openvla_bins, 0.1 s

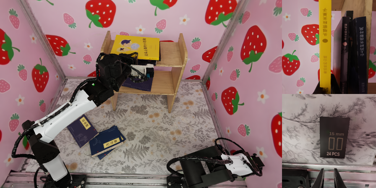R 384 396 749, -5 52 85, 100 5 3, 19. L -24 -167 636, 41 -70 58, -1 63 77, 11. Camera 872, 1 -64 -77

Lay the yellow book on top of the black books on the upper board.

128 131 131 128 128 128 53 128 129 130 128 128 128 0
